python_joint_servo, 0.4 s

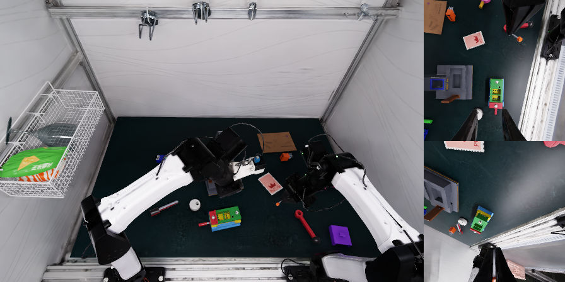R joints 10 73 66 -77 -25 64, 205 -196 177, 2 44 -90, -79 -54 -28, 2. L joints -55 94 104 -71 7 22, 208 -26 271, 16 -46 -87, -97 -22 -6, 33. Camera -121 56 877, 64 -1 -77, -1 -100 1
right.servo_j([0.170, 1.281, 1.154, -1.336, -0.440, 1.116])
right.gripper.move(0.002)
left.servo_j([-0.968, 1.647, 1.820, -1.236, 0.127, 0.379])
left.gripper.move(0.033)

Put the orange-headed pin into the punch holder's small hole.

right.servo_j([0.146, 1.365, 1.222, -1.299, -0.612, 1.318])
right.gripper.move(0.000)
left.servo_j([-0.971, 1.645, 1.815, -1.200, 0.098, 0.360])
